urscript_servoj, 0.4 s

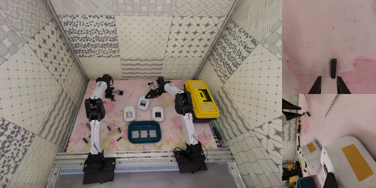R joints 12 145 121 -53 -55 1, 482 -58 63, -5 83 -56, 27 -53 -80, 0. L joints -5 145 134 -71 6 93, 516 247 51, 13 -13 -98, -98 14 -14, 26. Camera -110 63 902, 60 -7 -80, -9 -100 2
servoj([0.2078, 2.5310, 2.1068, -0.9190, -0.9545, 0.0169]) # right
rq_move(255) # right
servoj([-0.0802, 2.5285, 2.3355, -1.2443, 0.1079, 1.6260]) # left
rq_move(184) # left

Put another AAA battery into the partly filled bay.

servoj([0.2056, 2.5270, 2.0776, -0.8958, -0.9294, 0.0342]) # right
servoj([-0.0815, 2.5781, 2.3329, -1.2284, 0.1077, 1.6346]) # left
